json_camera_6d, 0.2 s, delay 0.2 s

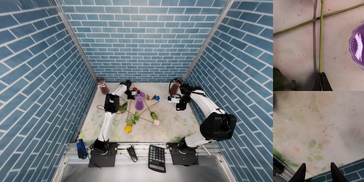R 375 149 727, -1 64 77, 49 -67 56, 43. L -29 90 942, 48 60 64, 2 72 -70, 3. Camera 803, 1 -64 -77
{"right": {"position": [0.375, 0.149, 0.727], "rotation": [-0.872, -0.383, 0.303, 0.489, -0.667, 0.562], "gripper": 0.043}, "left": {"position": [-0.029, 0.090, 0.942], "rotation": [0.877, -0.349, -0.330, 0.024, 0.719, -0.695], "gripper": 0.003}}

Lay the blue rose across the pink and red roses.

{"right": {"position": [0.375, 0.150, 0.727], "rotation": [-0.872, -0.384, 0.303, 0.489, -0.666, 0.563], "gripper": 0.044}, "left": {"position": [-0.029, 0.092, 0.942], "rotation": [0.877, -0.353, -0.326, 0.027, 0.714, -0.700], "gripper": 0.003}}
